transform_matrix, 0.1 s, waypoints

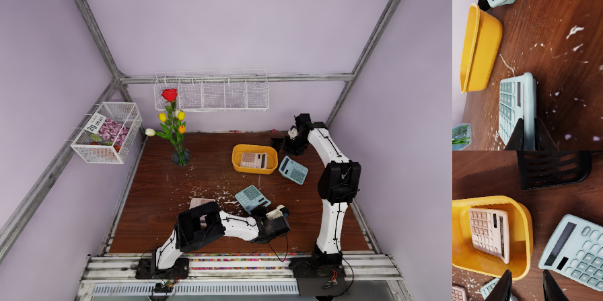R 488 -241 135, 26 29 -92, -19 -92 -34, 34. L 230 -103 41, 81 -11 -57, -57 -34 -75, 13. Camera -121 55 886, 64 0 -77, -1 -100 0
right matrix: 0.947 -0.185 0.264 0.488 -0.260 -0.922 0.286 -0.241 0.191 -0.339 -0.921 0.135; gripper: 0.034
left matrix: 0.109 -0.573 0.812 0.230 -0.934 -0.339 -0.114 -0.103 0.341 -0.746 -0.572 0.041; gripper: 0.013

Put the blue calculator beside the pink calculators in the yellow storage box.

right matrix: 0.947 -0.182 0.265 0.488 -0.259 -0.920 0.293 -0.240 0.191 -0.346 -0.919 0.135
left matrix: -0.016 -0.617 0.787 0.235 -0.912 -0.313 -0.264 -0.097 0.410 -0.722 -0.558 0.091; gripper: 0.000
